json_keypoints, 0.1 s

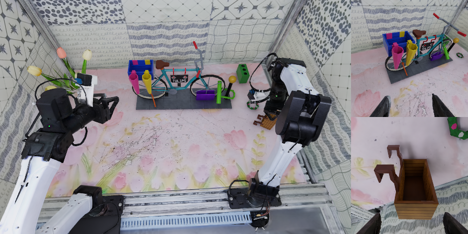R 331 -449 115, -16 -22 -96, 84 -54 -2, 73. L 288 206 319, 79 -47 -39, -45 -88 16, 49. Camera -117 2 858, 51 -2 -86, -5 -100 -1
{"right": {"points": [350.8, -422.8, 229.9, 292.0, -424.1, 115.5, 370.3, -474.1, 113.5]}, "left": {"points": [193.2, 263.3, 365.9, 272.7, 176.3, 324.9, 303.5, 236.7, 314.0]}}

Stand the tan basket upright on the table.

{"right": {"points": [348.7, -426.6, 215.0, 293.2, -428.7, 99.0, 371.6, -477.6, 99.2]}, "left": {"points": [193.2, 263.2, 365.7, 272.6, 175.8, 324.9, 303.7, 237.0, 313.7]}}
